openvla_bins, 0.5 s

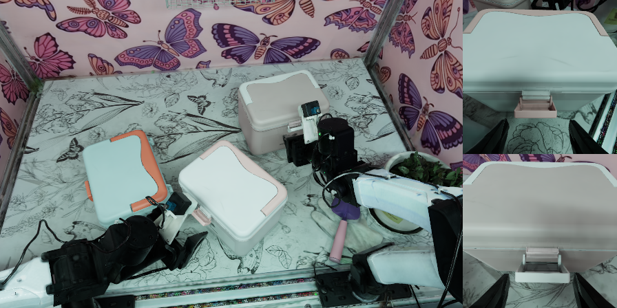R 171 -47 831, -26 -43 86, 95 -26 16, 64. L -82 150 686, 62 -20 76, 70 58 -42, 63. Camera 782, 0 -56 -83

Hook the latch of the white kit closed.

128 128 128 129 128 127 181 128 132 137 129 127 129 174
